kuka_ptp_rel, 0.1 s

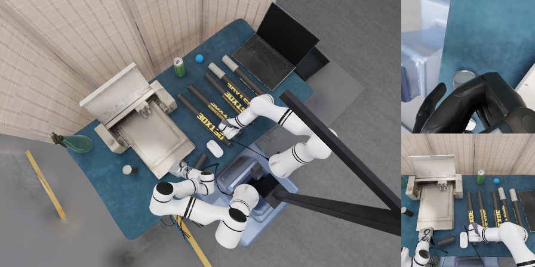R joints 90 -104 15 -71 84 107 -6, 301 -264 89, 47 0 -88, 5 -100 2, 63, tips -28 87 125, -37 140 139, -36 83 85, -46 84 66, -63 80 59. L joints -65 -76 -12 -128 -29 83 48, 265 233 82, -35 -28 -89, 87 26 -42, 69, tips 8 83 128, 21 142 144, 23 80 81, 36 84 68, 53 80 60. Camera 188 199 1258, 15 -13 -98, -65 -76 0

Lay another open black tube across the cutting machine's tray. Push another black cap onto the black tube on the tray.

R: PTP_REL {A1 -0.98, A2 0.80, A3 -1.15, A4 0.16, A5 -0.93, A6 -0.51, A7 -1.05}
R: GRIP(69.4)
L: GRIP(67.3)
